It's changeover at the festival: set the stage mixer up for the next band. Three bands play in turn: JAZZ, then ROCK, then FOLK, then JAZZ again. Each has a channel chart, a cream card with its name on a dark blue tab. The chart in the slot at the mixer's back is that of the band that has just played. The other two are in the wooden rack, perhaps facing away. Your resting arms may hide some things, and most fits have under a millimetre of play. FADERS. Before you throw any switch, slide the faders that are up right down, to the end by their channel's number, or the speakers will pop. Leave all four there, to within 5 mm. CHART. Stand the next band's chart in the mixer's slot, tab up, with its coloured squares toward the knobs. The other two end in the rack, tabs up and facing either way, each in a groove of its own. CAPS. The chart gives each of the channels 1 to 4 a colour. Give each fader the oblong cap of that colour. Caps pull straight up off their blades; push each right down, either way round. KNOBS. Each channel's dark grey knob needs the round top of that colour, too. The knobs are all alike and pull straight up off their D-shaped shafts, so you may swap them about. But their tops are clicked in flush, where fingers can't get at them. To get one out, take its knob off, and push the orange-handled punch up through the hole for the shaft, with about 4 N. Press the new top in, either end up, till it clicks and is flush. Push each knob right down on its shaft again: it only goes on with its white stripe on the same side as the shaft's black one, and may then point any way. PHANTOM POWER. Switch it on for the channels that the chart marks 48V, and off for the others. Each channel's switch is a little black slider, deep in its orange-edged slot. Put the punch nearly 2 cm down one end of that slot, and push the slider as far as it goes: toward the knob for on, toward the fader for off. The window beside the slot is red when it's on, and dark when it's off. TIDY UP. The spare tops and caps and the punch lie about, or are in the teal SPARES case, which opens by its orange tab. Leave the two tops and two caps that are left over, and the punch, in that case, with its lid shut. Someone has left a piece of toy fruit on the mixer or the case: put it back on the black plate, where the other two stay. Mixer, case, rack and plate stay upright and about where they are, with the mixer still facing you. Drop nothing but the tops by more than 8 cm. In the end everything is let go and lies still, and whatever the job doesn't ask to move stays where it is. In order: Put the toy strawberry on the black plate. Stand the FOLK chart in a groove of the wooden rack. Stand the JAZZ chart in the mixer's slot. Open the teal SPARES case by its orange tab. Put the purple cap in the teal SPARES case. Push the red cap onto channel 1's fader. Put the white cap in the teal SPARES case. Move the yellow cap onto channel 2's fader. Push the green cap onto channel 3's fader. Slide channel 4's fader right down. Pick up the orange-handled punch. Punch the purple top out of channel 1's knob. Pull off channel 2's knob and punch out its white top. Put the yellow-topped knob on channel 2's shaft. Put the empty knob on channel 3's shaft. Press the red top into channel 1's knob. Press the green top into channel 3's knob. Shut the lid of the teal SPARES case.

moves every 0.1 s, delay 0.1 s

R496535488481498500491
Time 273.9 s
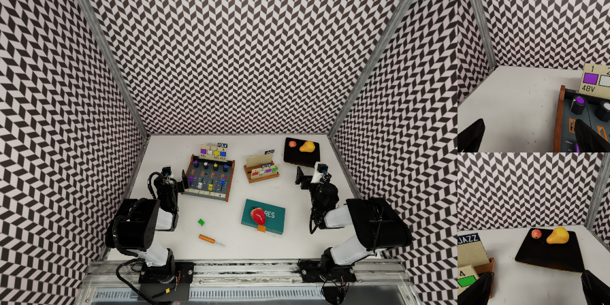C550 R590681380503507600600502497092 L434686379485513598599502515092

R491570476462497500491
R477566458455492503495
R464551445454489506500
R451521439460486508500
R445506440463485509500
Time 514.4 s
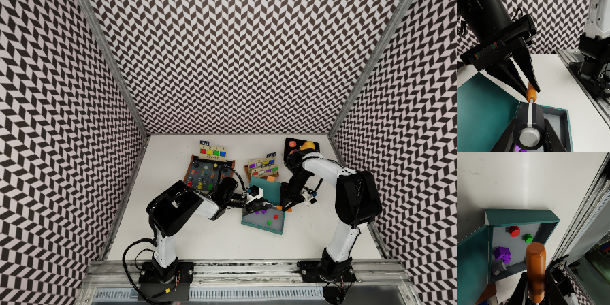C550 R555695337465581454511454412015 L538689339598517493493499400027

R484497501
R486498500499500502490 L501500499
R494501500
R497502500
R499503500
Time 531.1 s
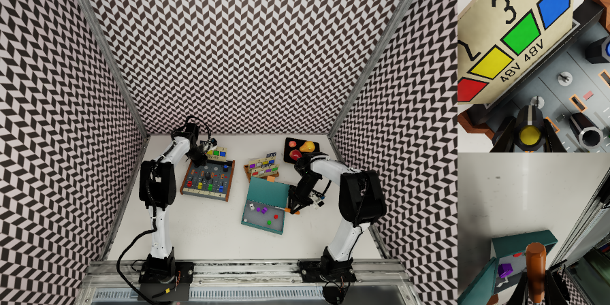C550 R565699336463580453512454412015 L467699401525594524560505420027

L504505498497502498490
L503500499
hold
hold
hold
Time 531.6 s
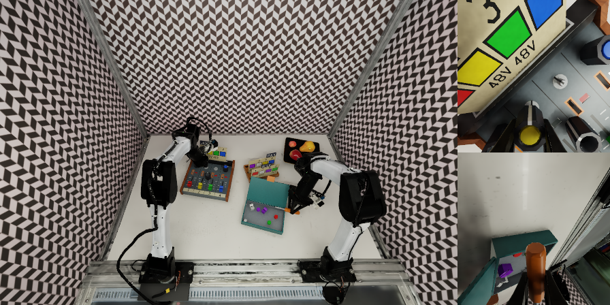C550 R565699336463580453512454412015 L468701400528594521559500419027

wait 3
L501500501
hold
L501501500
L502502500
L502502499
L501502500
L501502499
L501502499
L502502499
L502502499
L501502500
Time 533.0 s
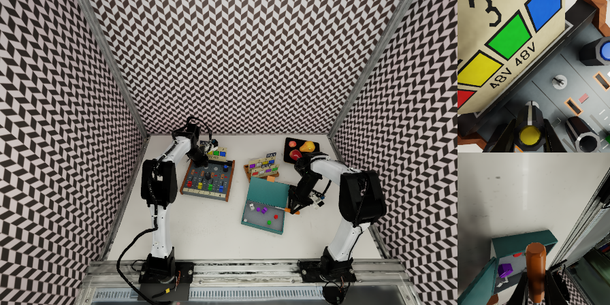C550 R565699336463580453512454412015 L469700401528594521559501419027

hold
L499502500
L499502500
L499502500
L499502500
L499502500
L499502500
L499502499
L499502499
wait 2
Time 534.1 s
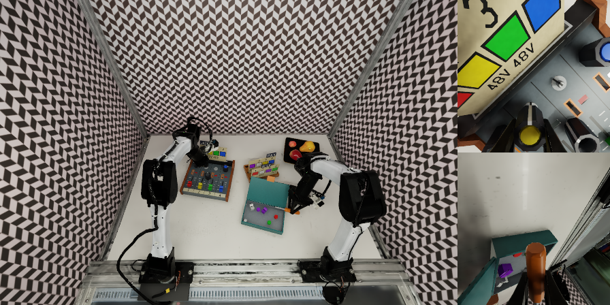C550 R565699336463580453512454412015 L469701401528594521559501419027

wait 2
L500502499
L500503499
L500503499
L500502501
L500502501500500499490
L500503500
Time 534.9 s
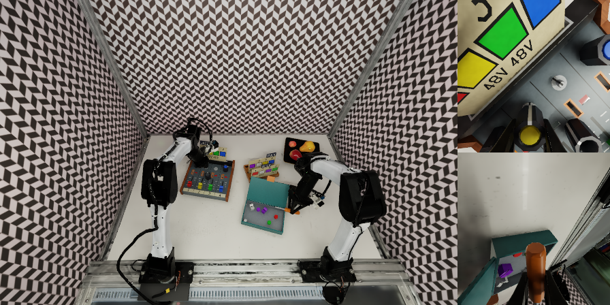C550 R565699336463580453512454412015 L469702400528594521559501419027

L500504500499500500490
L500505499498500500490
L500506498
L499507497
L499507497
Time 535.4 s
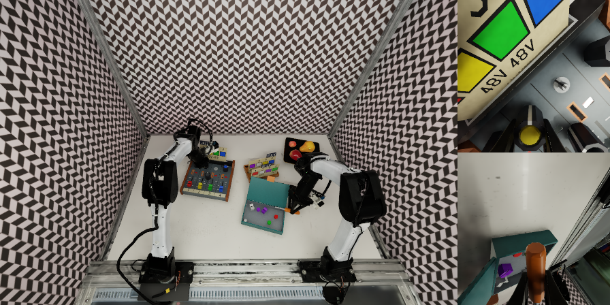C550 R565699336463580453512454412015 L469704401528594520559500419027

L499508497
L500505498
L500501500500500499490
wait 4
L501501500500500499516
L501501500500500499516
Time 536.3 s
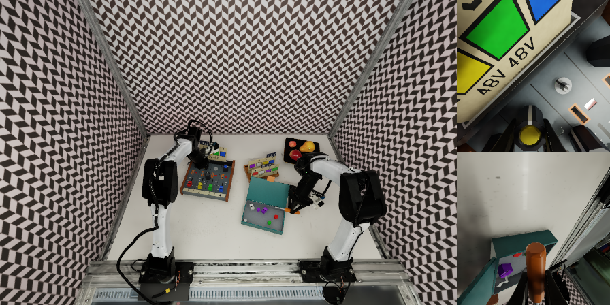C550 R565699336463580453512454412015 L469705401528594521559501419027

L501501500500500499514
hold
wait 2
L499494496499500500500
L497489494498500500500
L495478486498508502500
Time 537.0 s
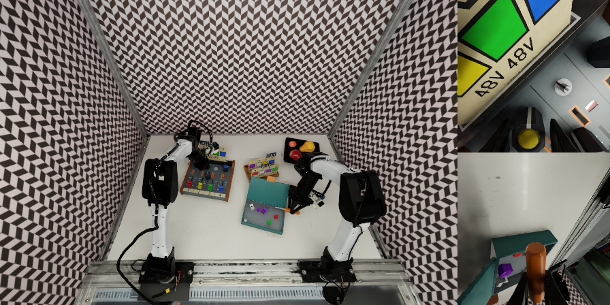C550 R565699336463580453512454412015 L469706400529594520559500419041

L494467479498515505500
L497459476501526507500
L502454473503534509500
L504464464500536509500
L507473455497536509500
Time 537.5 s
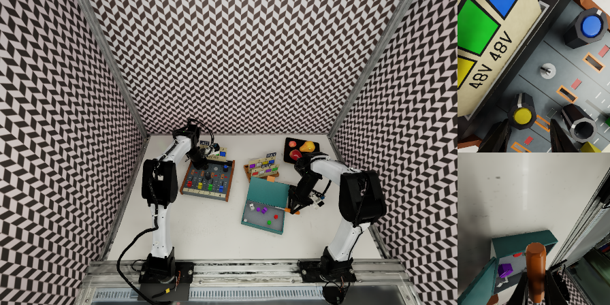C550 R565699336463580453512454412015 L468699395526596512537502407042

L507484461497529508500
L502490472499523507500
L496492482500514505500
L494489489501509504500
L495487493502505503500
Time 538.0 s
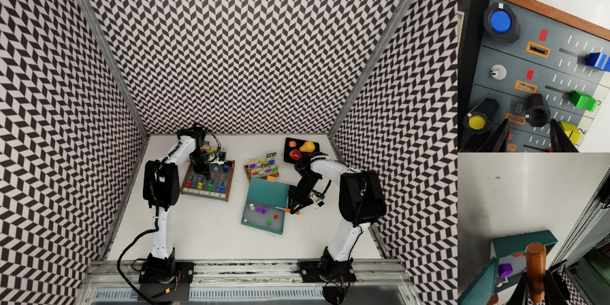C550 R565699336463580453512454412015 L471699386523597501512499401042

L496486494502504502500
L496486495502503502500
L496485495502502502500
L497487495502502502500
L498490497
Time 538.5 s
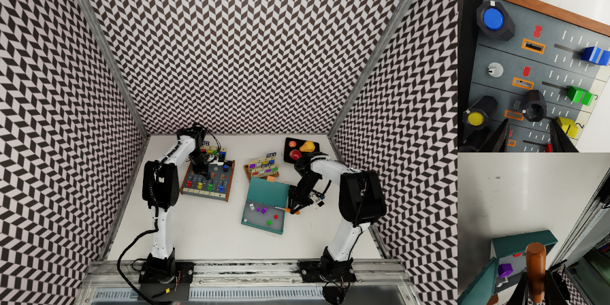C550 R565699336463580453512454412015 L471697386522598502510500400042

L499496498
hold
L501502500
L501502500
L501502501
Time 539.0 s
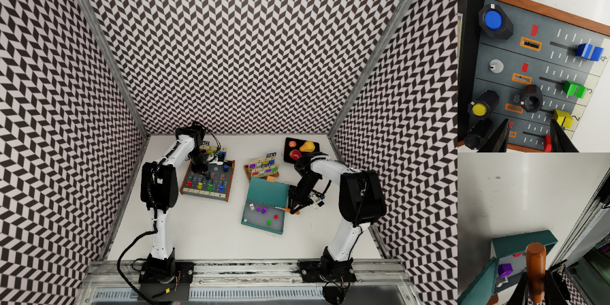C550 R565699336463580453512454412015 L470695385521598503508501400042

L500502501
L500502501
hold
L500502501
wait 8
L502507500
L503512500
L503518499
L504519499
L505517500
L506515501
L505513501
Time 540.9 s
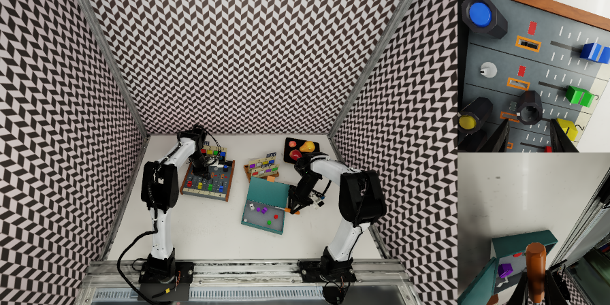C550 R565699336463580453512454412015 L471701384521598503508501400042

L504511500
L503511499499500500500
L503512499
L504512499
L503510498
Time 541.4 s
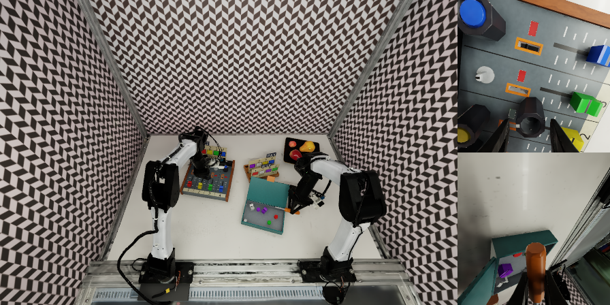C550 R565699336463580453512454412015 L472704385521598503508501400042

L503507498
L502505498
L502504498
L502504497
L502504497
L501504498
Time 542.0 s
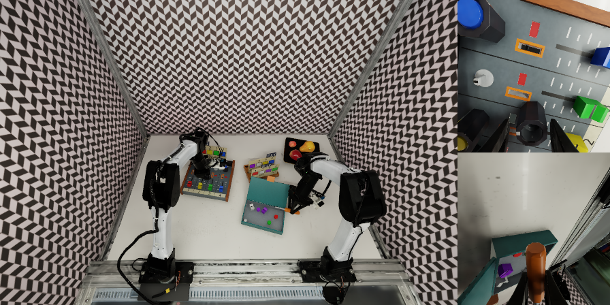C550 R565699336463580453512454412015 L472705385521598503508501400042

L501503499
hold
hold
hold
hold
L500500499500500500460
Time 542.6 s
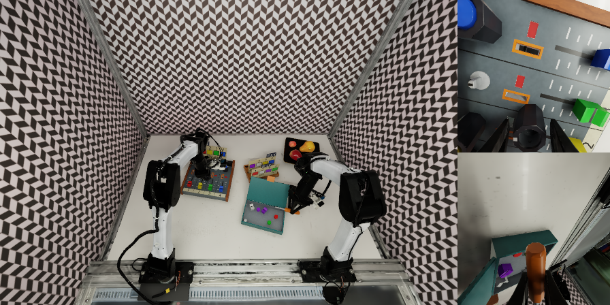C550 R565699336463580453512454412015 L472705385521598502508500400042

L500499500500500500460
L500499500500500500475
L500499500500500500475
L500499500500500500475
L500494499
L500488498
L503479504500501500490
L507469511501502500490
L514471522502504499490
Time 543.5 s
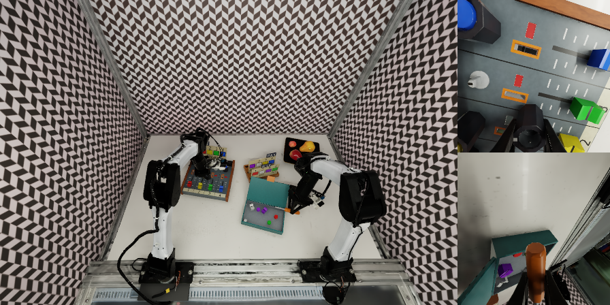C550 R565699336463580453512454412015 L473702386521598503507501400027

L515483522501505500490
L513496517498505500490
L510500510497504501490
L507500508498504501490
L506498506499504500490
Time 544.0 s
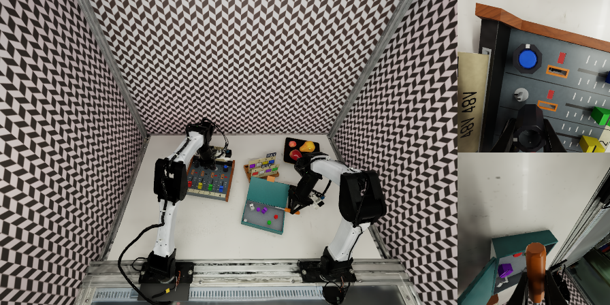C550 R565699336463580453512454412015 L479699395522598503504502400027

L505499506500504500490
L504501505500503500490
L504501506500503500490
L503499505
L502500504500503500490
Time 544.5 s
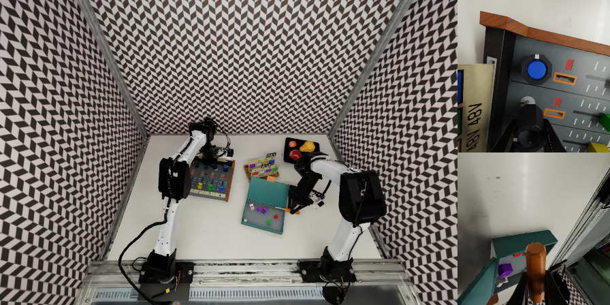C550 R565699336463580453512454412015 L481701398521598502502502400027

L501502502499502500490
hold
hold
L500496500
L500495500
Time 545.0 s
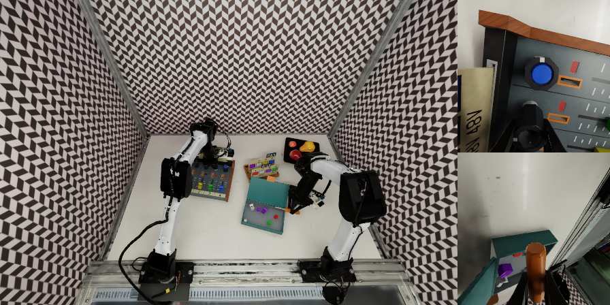C550 R565699336463580453512454412015 L481702398521598501502501400027

L500496500
L500498500
hold
hold
hold
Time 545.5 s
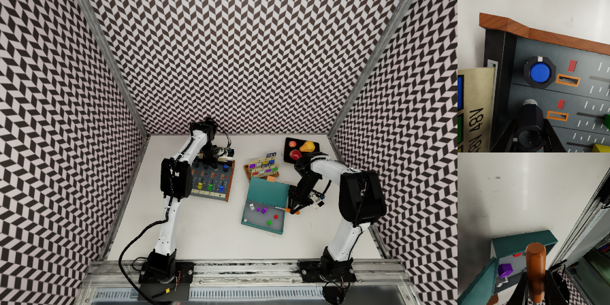C550 R565699336464580453512454412015 L481701398521598501500501400027

hold
L501500500500500498490
L501501500
L500502500
L500504500499500499490
L500505500
L499506500
